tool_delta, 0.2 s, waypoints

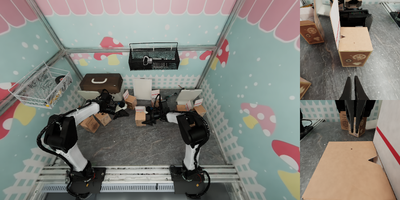R -50 706 397, -95 32 -4, -3 3 100, 70. L -169 665 404, 86 51 -1, 0 -2 -100, 3. Camera 795, 0 77 63, 100 0 0

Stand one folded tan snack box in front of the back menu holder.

R502515498484501500490 L500500500500500500499
